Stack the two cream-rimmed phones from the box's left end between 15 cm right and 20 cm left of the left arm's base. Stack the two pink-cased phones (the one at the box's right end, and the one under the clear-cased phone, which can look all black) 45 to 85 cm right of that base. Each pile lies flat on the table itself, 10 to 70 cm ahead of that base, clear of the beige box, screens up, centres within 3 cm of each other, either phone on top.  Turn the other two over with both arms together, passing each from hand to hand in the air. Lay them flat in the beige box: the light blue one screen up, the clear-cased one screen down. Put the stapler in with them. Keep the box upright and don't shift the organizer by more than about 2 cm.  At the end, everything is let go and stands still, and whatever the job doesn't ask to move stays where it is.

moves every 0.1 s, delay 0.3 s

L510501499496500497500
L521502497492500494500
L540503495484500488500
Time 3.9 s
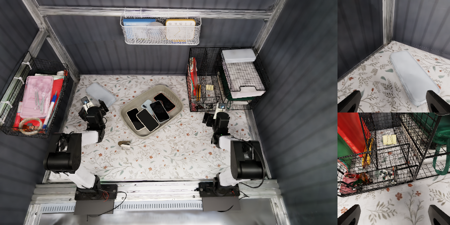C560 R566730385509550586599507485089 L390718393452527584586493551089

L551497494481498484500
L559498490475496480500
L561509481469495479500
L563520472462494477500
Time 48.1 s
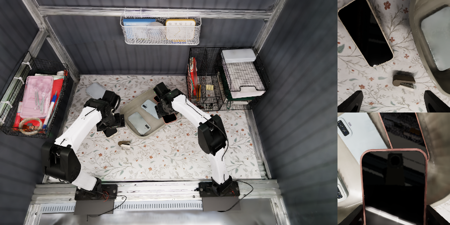C560 R500724383494595529594495535075 L427719357496599513598502520084

R554479465505489507490
R550487467505489506490
R547496469505489506490
R529516479505490505490
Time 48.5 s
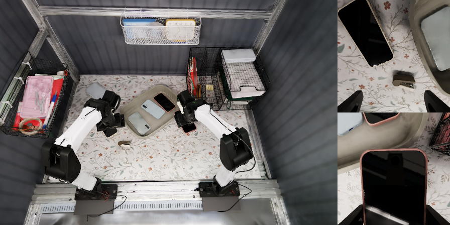C560 R525723368493596525592496539075 L427719357496599513598502520084

R514531489505491505490
R499538503506493506490
R491538512508495507490
R489524520509497507490
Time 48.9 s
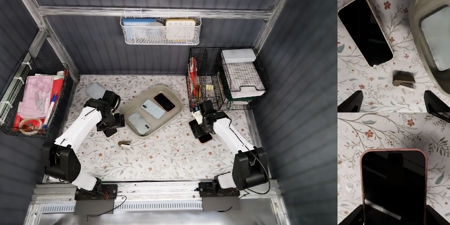C560 R544729355492597523590498543075 L427719357496599513598502520084

R489511522510498507490
R490499522510499506490
R491497519508499506490
R492498513505499505490
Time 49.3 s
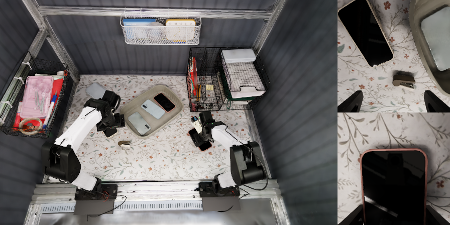C560 R544745351490597520588499547075 L427719357496599513598502520084

R493499510504500505490
R493497508503500505490
R494496507502500504490
R495495506501500504490
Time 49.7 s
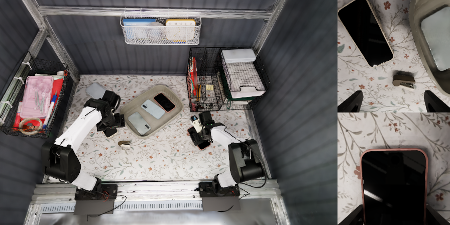C560 R543746355489596526588497548075 L427719357496599513598502520084

R495495505501500504490
R495495505501500504490
R495495505501500504490
R495495505501500504490
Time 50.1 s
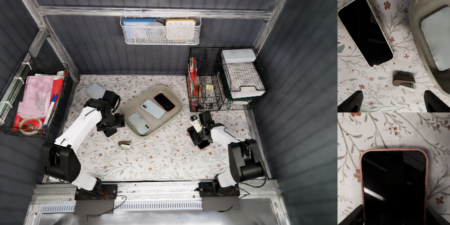C560 R543747355488596527588498548075 L427719357496599513598502520084

R495495504501500503490
R496495504
R497495504
R498496504
R499496504
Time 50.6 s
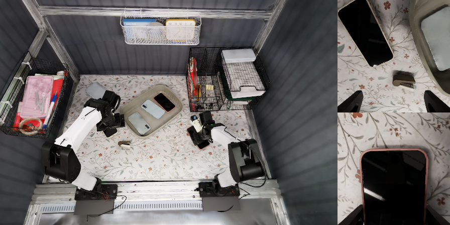C560 R543747355486595527588499548075 L427719357496599513598502520084

R500498502
hold
hold
hold
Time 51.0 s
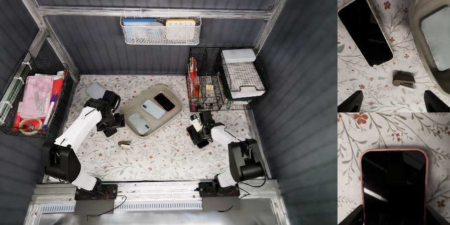C560 R542746356485595527588500548075 L427719357496599513598502520084

R500499500500500500515
R500499500500500500515
R500493500500500500514
R501487499
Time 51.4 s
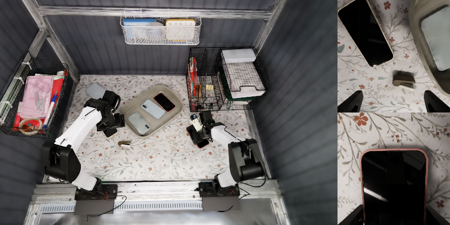C560 R542746357485595527588500548075 L427719357496599513598502520084

R501474497
R501463495
R490453501499498500500
R480451505498497500500
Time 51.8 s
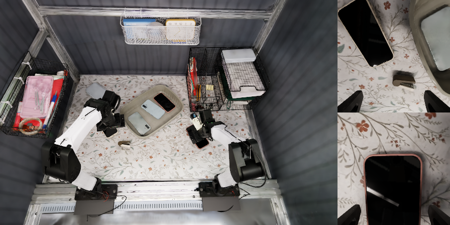C560 R541743358484595529588500548088 L427719357496599513598502520084

R461467514498494501500
R447486520498491501500
R441505525497490500500
R440511529498491500500
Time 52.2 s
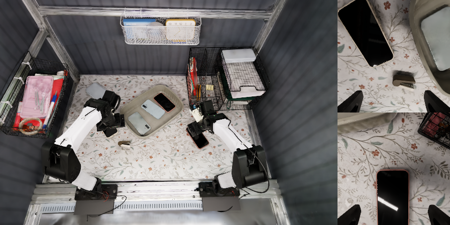C560 R537725364481592535587499550088 L427719357496599513598502520084

R439505535502492502500
R438501540505491503500
R436500543506491503500
R435501543506490503500
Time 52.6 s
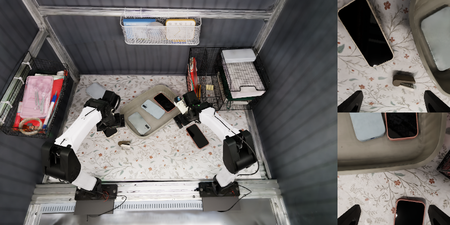C560 R517723374475592532580501560088 L427719357496599513598502520084

R434502541505490503500
R434504539505489503500
R437513535503489501500
R441524531501488500500
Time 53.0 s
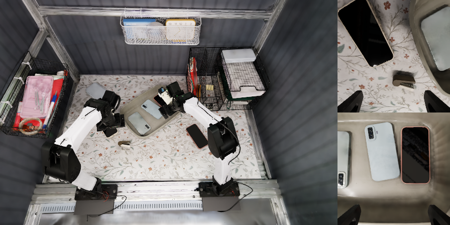C560 R496722390468588536574499567088 L427719357496599513598502520084

R458542518498490497500
R474556507495492495500
R490555496493495494500
R495544495494496495500
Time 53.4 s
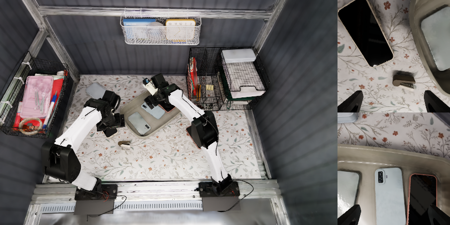C560 R474721406459582540567497574088 L427719357496599513598502520084

R497527494496497497500
R496515495498497498500
R496510496499497499500
R496510496499497499500
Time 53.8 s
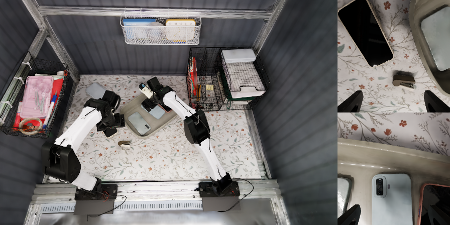C560 R471735407461586534565499576088 L427719357496599513598502520084

R496511495499497498500
R497511496499498498500
R497511496
R498509497
R499506498
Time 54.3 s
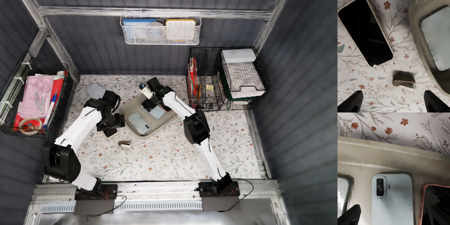C560 R470735407461586534564499577088 L427719357496599513598502520084

R500502500
hold
hold
hold
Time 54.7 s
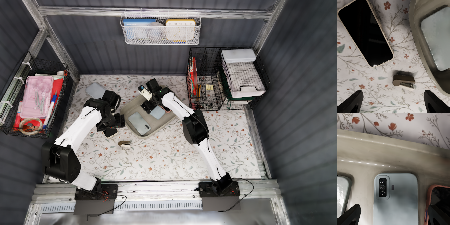C560 R470738406462587532563499578088 L427719357496599513598502520084

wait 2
R499508501
R496516502499500499500
R496517502
R497514502
R499509501
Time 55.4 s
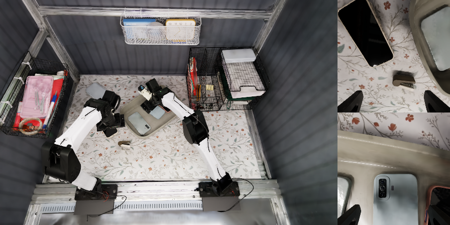C560 R469739406462587532563499578088 L427719357496599513598502520084

R499505502
R499507502
R500510501
R501512499
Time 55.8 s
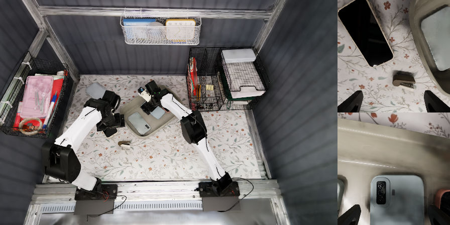C560 R469743406463587531563499578088 L427719357496599513598502520084

R501513499
R501511499
R501509499
R501508499
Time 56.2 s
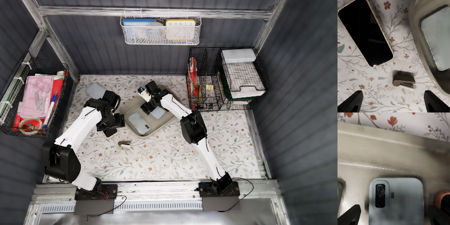C560 R468744406462587532563499578088 L427719357496599513598502520084

R502509499
R501508498
R501508498
R501507498
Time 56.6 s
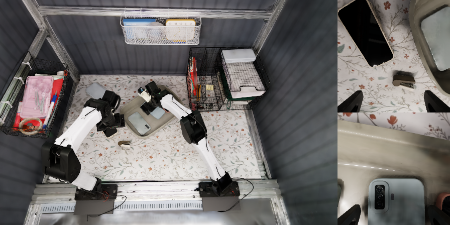C560 R468744407462587532563499578088 L427719357496599513598502520084

R501504500
hold
hold
hold
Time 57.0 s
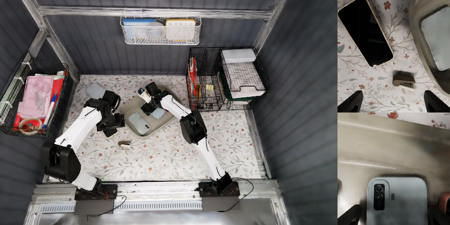C560 R468746406462587532563499578088 L427719357496599513598502520084

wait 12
R500501499500500500460 L500500500500500500505
R501501499500500500460 L500500500500500500505
R501502499499500500460
R501501499499500500460
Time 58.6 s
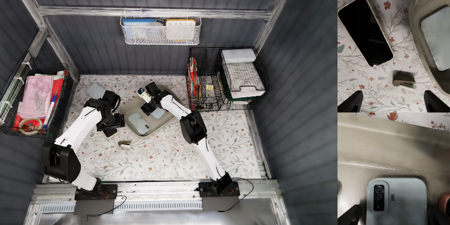C560 R468746407462587532563499578081 L427719357496599513598502520084

R501501499499500500460
R501501499
R501501499
R501501499
